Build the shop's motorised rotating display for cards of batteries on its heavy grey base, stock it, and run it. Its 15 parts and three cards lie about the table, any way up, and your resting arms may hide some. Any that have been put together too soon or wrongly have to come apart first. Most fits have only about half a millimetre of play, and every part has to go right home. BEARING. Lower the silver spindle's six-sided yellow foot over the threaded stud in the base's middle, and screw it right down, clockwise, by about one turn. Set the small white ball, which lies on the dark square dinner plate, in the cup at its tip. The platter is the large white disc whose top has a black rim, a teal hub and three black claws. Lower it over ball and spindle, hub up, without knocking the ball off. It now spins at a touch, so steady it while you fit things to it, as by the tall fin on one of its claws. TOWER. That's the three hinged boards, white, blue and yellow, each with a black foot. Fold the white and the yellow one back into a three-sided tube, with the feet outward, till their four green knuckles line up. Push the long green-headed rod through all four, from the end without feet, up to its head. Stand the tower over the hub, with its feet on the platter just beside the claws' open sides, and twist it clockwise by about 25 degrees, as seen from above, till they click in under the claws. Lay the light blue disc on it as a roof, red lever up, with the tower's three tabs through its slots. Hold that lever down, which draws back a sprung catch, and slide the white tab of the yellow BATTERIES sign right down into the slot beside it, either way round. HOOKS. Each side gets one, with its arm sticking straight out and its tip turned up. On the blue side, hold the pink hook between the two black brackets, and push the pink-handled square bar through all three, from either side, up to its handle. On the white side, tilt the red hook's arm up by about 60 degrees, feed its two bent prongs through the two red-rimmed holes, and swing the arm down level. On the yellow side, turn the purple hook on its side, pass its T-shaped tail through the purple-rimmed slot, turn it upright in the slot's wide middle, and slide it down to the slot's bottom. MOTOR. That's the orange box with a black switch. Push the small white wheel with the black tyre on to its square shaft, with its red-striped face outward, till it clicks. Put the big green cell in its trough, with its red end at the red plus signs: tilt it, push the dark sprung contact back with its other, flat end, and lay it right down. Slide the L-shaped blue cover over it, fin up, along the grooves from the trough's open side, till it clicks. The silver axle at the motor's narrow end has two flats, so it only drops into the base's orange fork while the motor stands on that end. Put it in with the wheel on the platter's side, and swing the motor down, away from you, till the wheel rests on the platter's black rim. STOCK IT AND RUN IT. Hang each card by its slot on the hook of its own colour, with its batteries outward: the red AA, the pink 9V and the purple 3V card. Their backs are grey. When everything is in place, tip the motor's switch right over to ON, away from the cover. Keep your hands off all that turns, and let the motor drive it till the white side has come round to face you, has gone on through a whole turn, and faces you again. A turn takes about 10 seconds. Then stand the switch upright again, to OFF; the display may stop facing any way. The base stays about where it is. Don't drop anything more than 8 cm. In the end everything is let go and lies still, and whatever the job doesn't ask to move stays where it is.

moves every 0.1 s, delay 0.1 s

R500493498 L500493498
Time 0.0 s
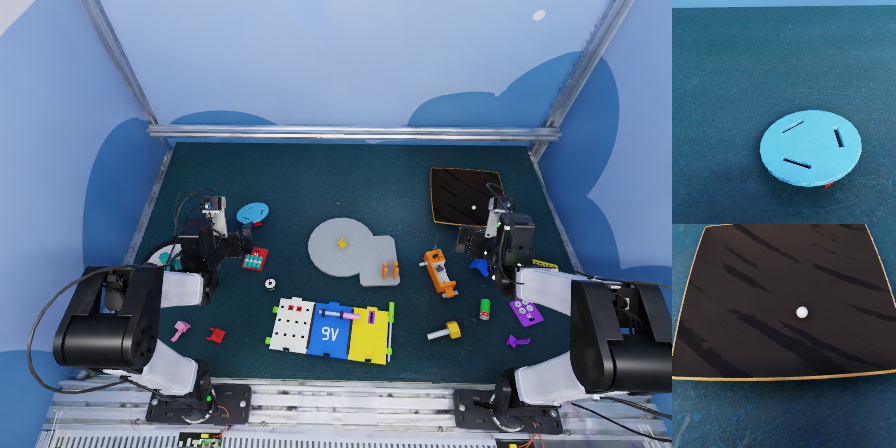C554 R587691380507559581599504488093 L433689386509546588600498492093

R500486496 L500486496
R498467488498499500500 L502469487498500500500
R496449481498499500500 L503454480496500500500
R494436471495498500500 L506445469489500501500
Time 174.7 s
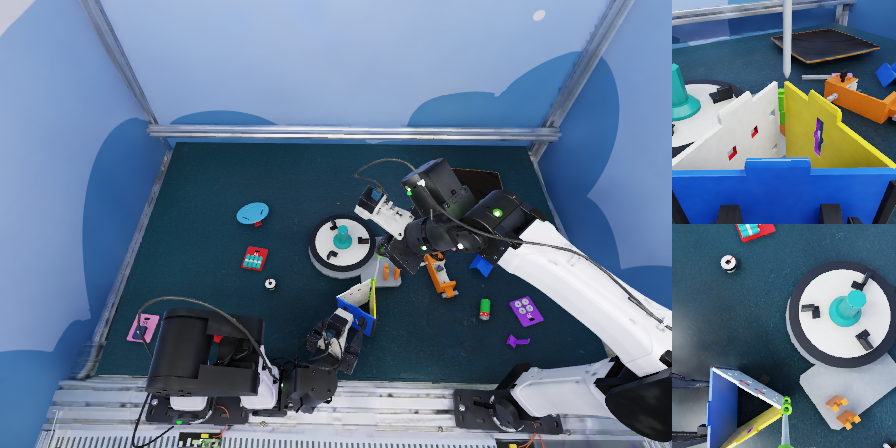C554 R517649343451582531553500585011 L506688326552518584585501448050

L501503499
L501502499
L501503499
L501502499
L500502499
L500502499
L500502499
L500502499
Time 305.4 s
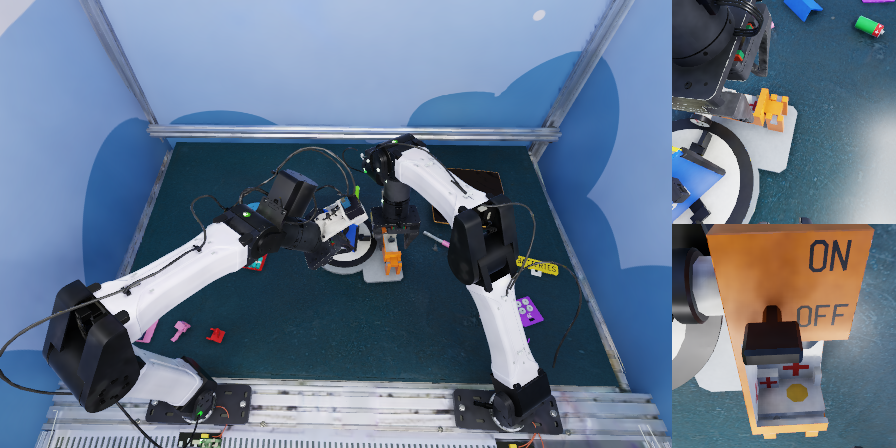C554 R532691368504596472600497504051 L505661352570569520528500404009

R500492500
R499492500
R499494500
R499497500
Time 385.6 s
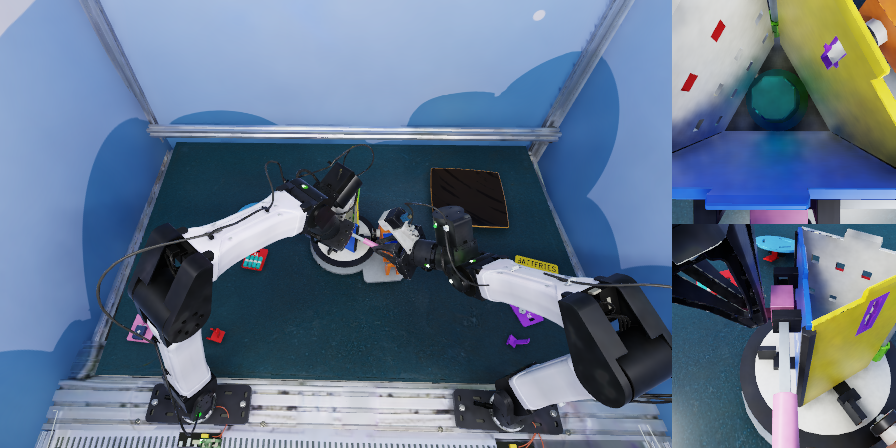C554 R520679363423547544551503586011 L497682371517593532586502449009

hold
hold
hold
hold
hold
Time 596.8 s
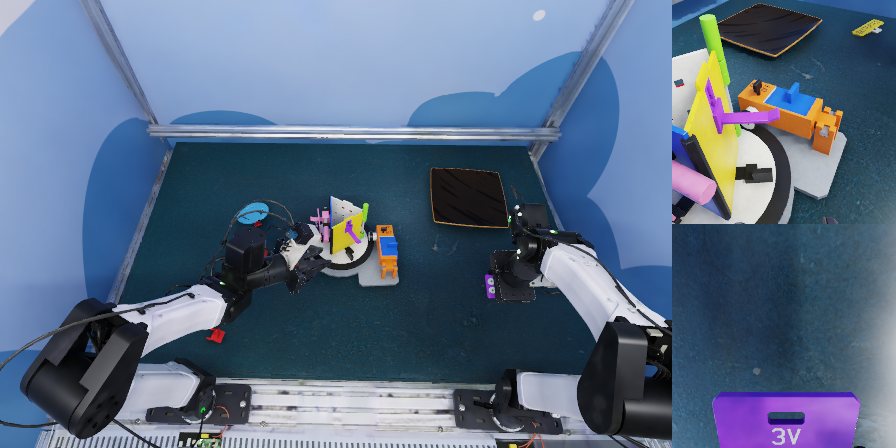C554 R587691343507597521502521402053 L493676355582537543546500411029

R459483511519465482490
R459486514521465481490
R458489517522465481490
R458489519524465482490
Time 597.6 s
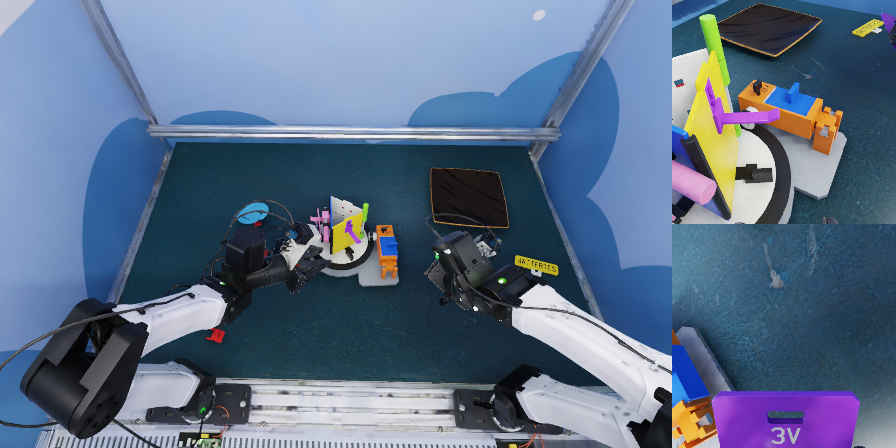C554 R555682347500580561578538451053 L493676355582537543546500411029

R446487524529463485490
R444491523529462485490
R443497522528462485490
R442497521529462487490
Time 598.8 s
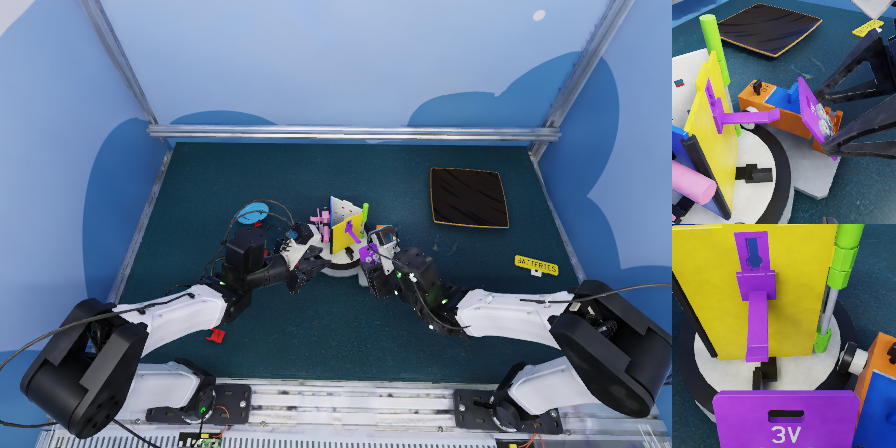C554 R518686359457551574587503549053 L493676355582537543546500411029

R492494503505496503490
R494496502504497503490
R494496502503497503490
R494497502503498503490
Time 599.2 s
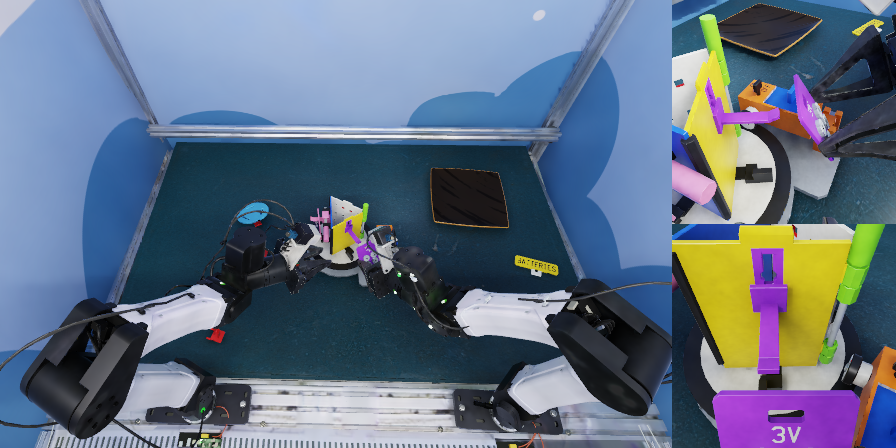C554 R517685360455549575586502551053 L493676355582537543546500411029

R495497501503498503490
R497497501503499503490
R499497501502500502490
R499497501
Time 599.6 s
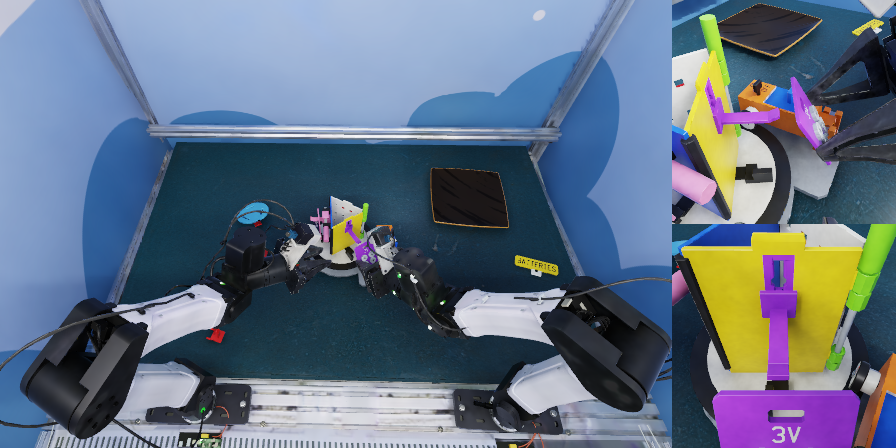C554 R516685360453547575585502553053 L493676355582537543546500411029

hold
hold
hold
hold
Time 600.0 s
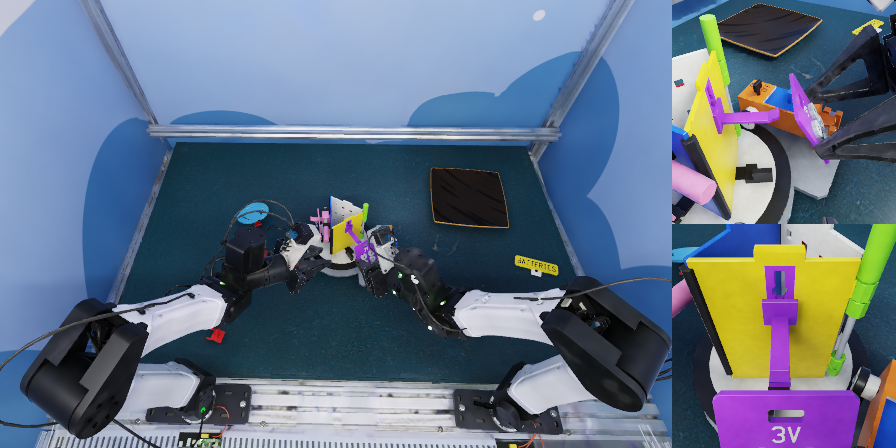C554 R516684360452545575585502553053 L493676355582537543546500411029

R499501501
R498501501
R495502502499499500490
R493501503
R492499503
R492495504500499501490
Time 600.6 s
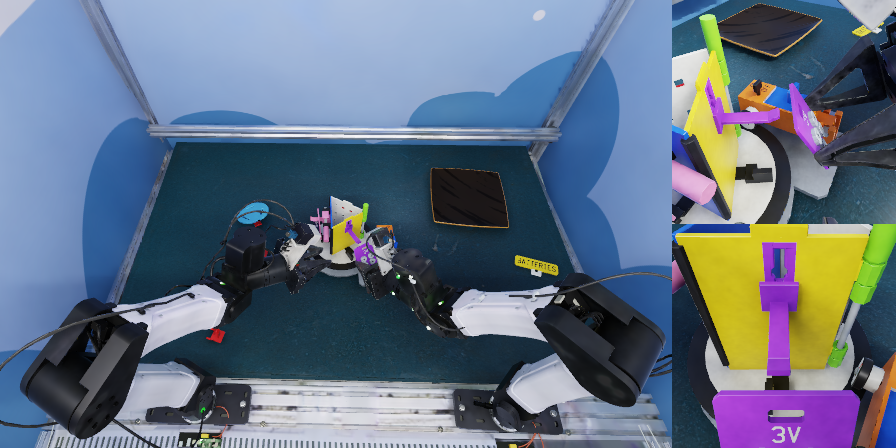C554 R516687360453548574585502553053 L493676355582537543546500411029

R492491504
R493491504
R495494502
R496495502
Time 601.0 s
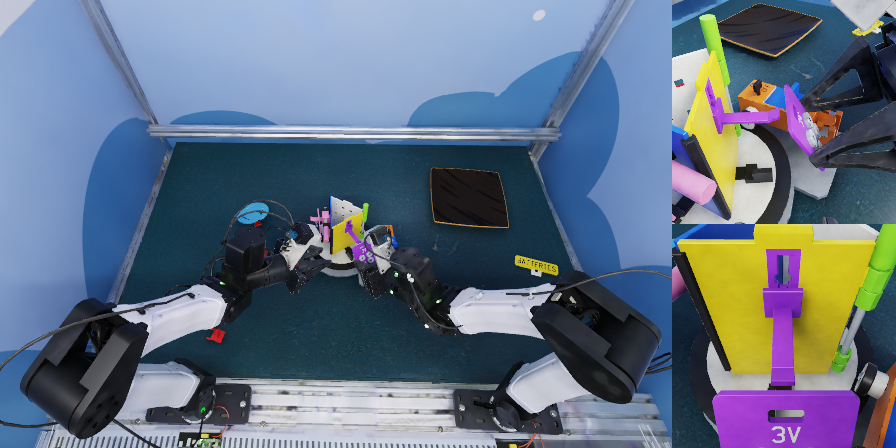C554 R515686361453547574585502553053 L493676355582537543546500411029

R496495502
R497496501
R498499500
hold
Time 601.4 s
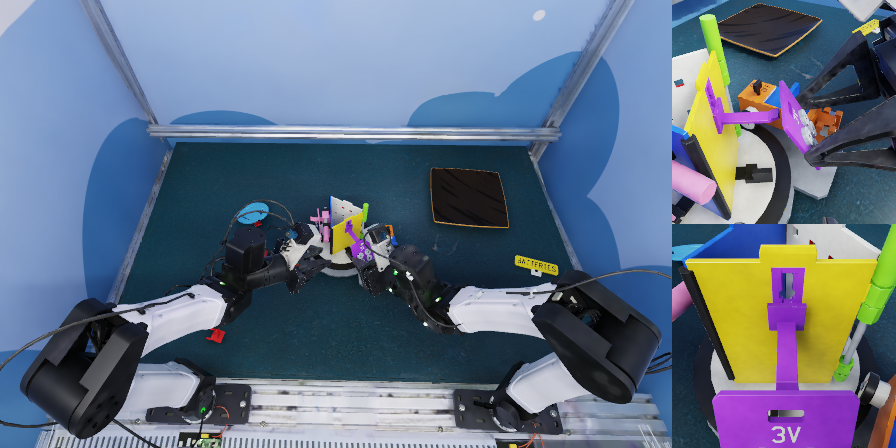C554 R514685361452547574585502553053 L493676355582537543546500411029

hold
hold
hold
hold
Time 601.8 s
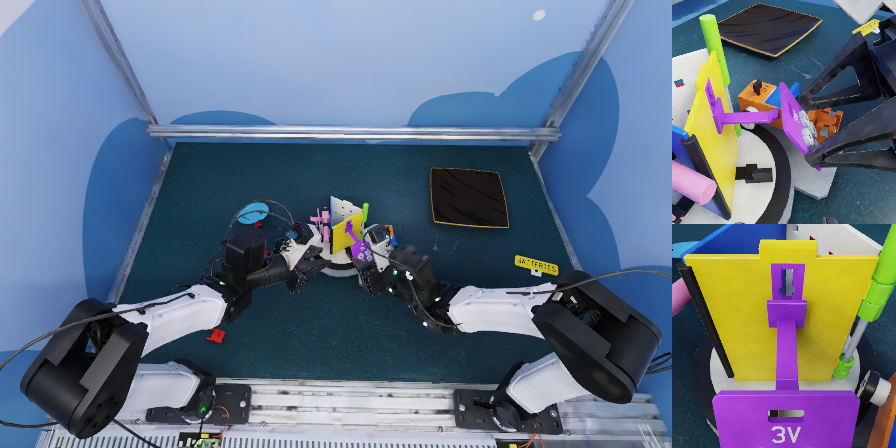C554 R514685361452547574585502553053 L493676355582537543546500411029

R500500501
hold
R501501502
R501501504
R501501505
R501500505
R500500504
R501500504
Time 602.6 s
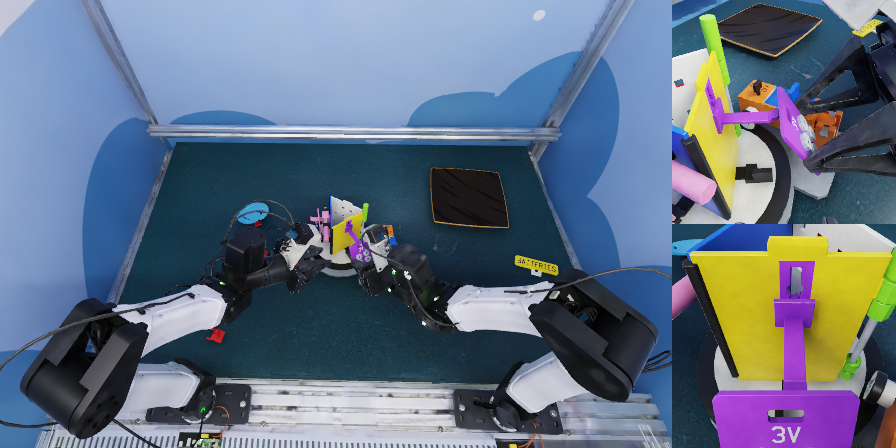C554 R513686361451548573584503554053 L493676355582537543546500411029

R502499504
R502498504
R502498504
R501497503
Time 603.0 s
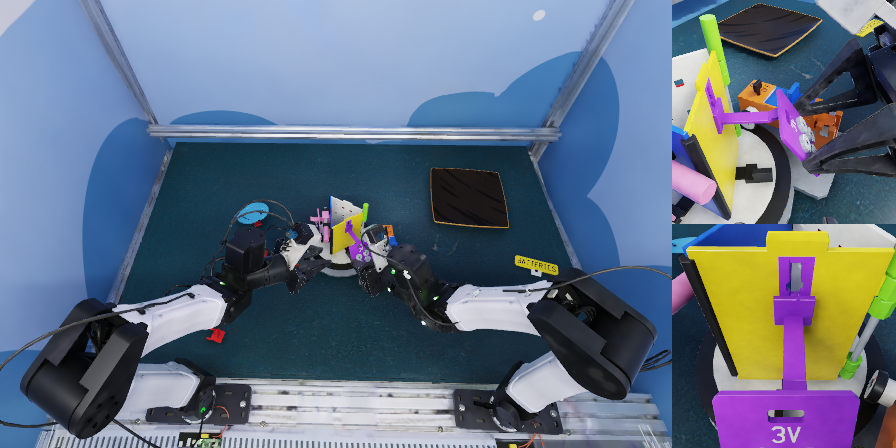C554 R513686361451548573584503554053 L493676355582537543546500411029

R500498502
R500498501
hold
hold
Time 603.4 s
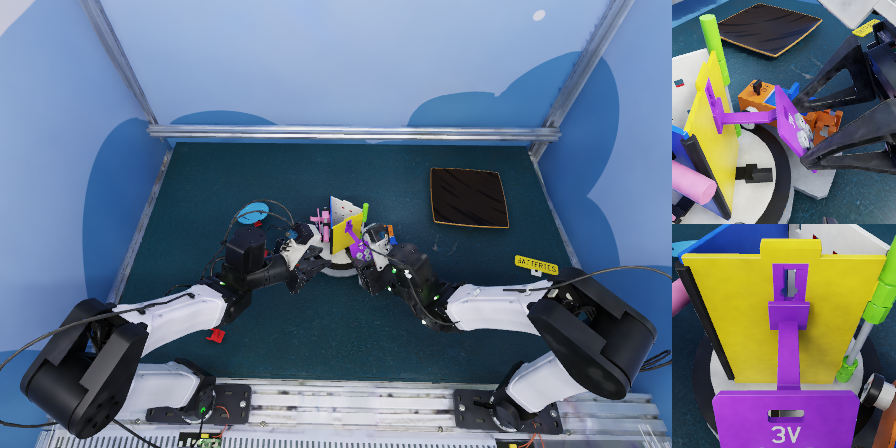C554 R513686362451547574584503554053 L493676355582537543546500411029

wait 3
R501500501500501500490
hold
R500501501
R499501502
R499501502
R499500503
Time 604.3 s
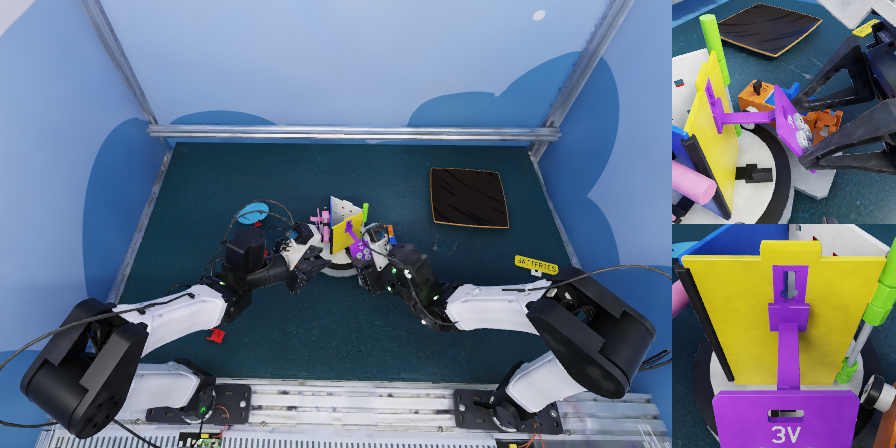C554 R513686362451547574584503554053 L493676355582537543546500411029

R498499503
R498499503500501501490
R498500503
R498500503
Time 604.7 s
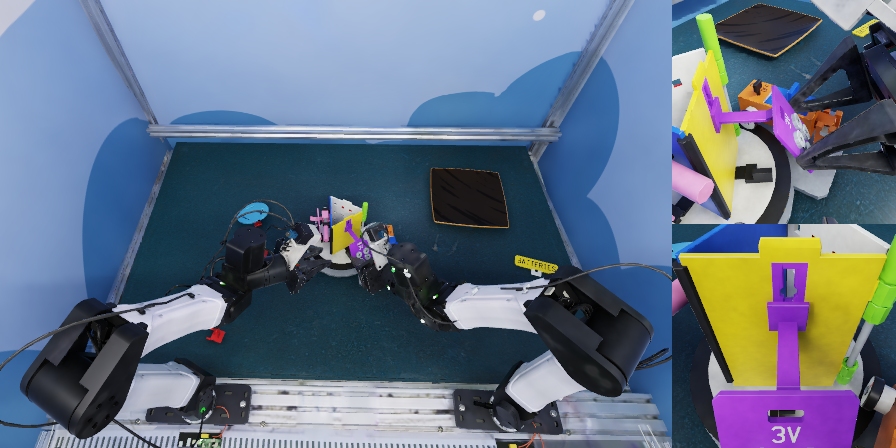C554 R513686363452547574584503554053 L493676355582537543546500411029

R498500502
R499500502
R499500502
R499500502
R499500502
hold
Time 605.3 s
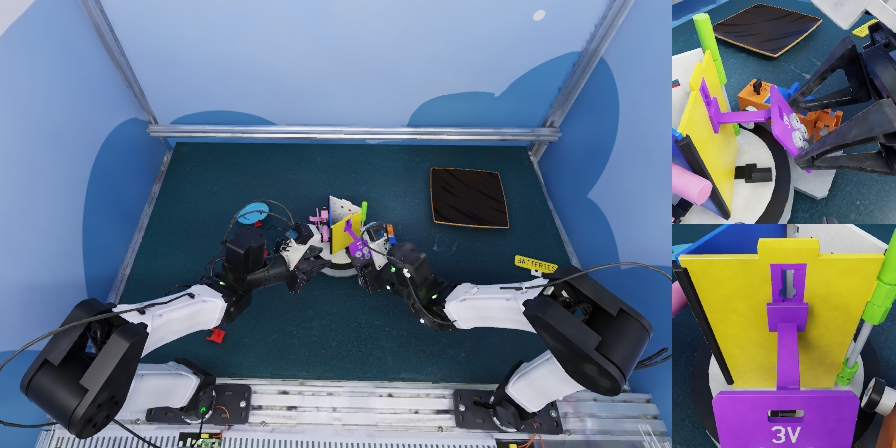C554 R513686363451547574584503554053 L493676355582537543546500411029

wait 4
R500501500
R501500499
R501500498
R502499498
R503499498
R502498499
R502498499
R502498499
R502498498
R502498499
R502498499
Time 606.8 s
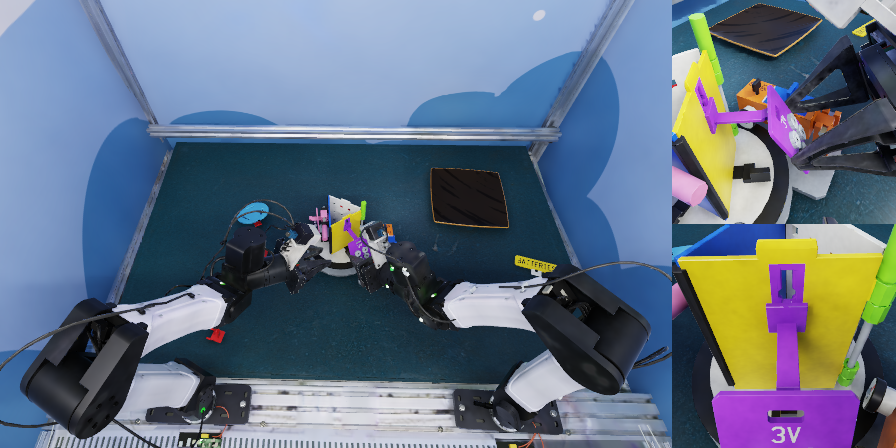C554 R512686363451547574584503553053 L493676355582537543546500411029

R502498499
R502498499
R501498499
R501498499
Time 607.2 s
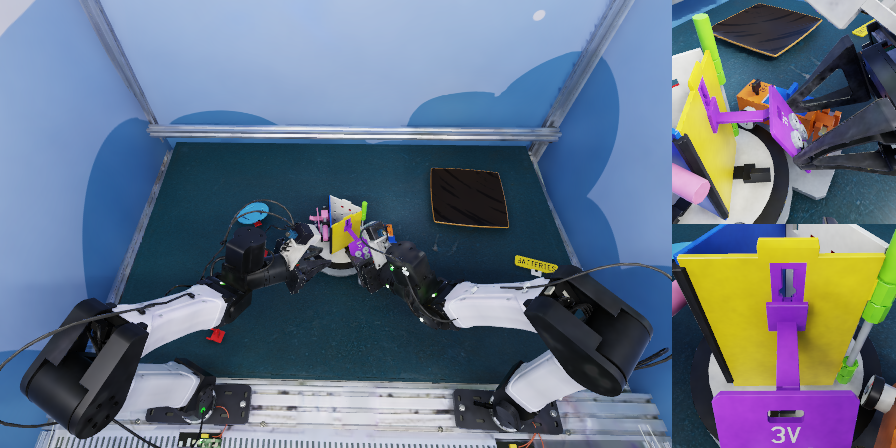C554 R513686363452548574585503553053 L493676355582537543546500411029

R501498500
hold
hold
hold
